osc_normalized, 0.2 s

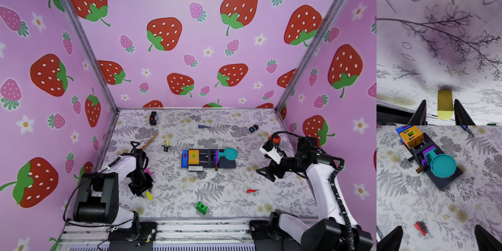R 232 -272 182, 41 53 -74, 78 -63 -1, 91. L 160 270 27, -23 -16 -96, 62 -79 -2, 34. Camera -123 66 883, 64 0 -77, -1 -100 0

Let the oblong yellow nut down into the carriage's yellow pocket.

[0.000, 0.000, 0.000, 0.000, 0.000, 0.000, -1.00, -0.007, 0.000, -0.026, 0.000, 0.000, 0.000, 0.25]
